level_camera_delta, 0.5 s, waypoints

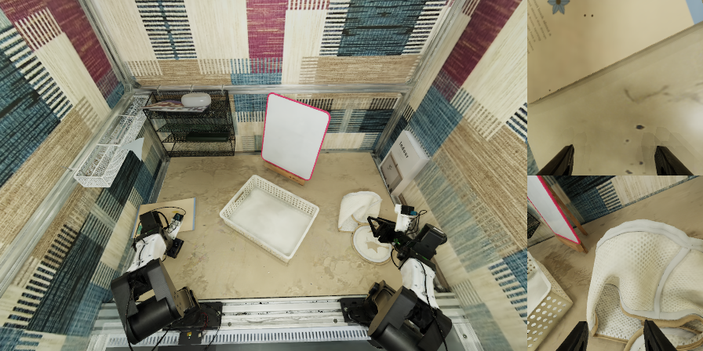R 409 748 388, -32 35 88, 88 44 15, 48. L -376 846 334, -19 93 31, 92 28 -27, 65. Camera 880, -1 78 63, 100 1 0

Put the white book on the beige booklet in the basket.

R553476497505507494501 L462468520518524521490
